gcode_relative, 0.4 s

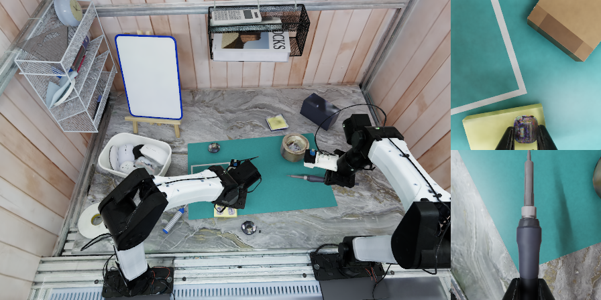R 228 -281 122, 9 22 -97, 93 -38 0, 15. L 229 17 26, 28 -8 -96, -28 -96 1, 19. Camera -141 43 871, 56 -2 -83, -7 -100 -2

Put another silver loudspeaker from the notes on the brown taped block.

T1 G91 G1 X0.0 Y0.0 Z0.0 A0.0 B0.0 C0.0 S0.2
T2 G91 G1 X10.3 Y-8.2 Z39.6 A0.3 B-0.5 C-4.7 S7.9
